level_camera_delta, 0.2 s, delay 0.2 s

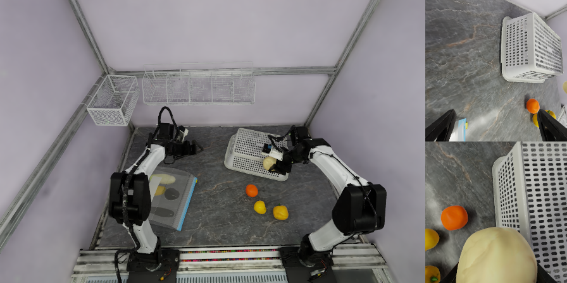R 280 728 472, -43 87 25, 35 -9 93, 65. L -91 723 543, 62 67 40, 78 -60 -19, 95. Camera 886, 0 77 64, 100 0 0

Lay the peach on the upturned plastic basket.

R523472572493525498496 L500500500500500500501
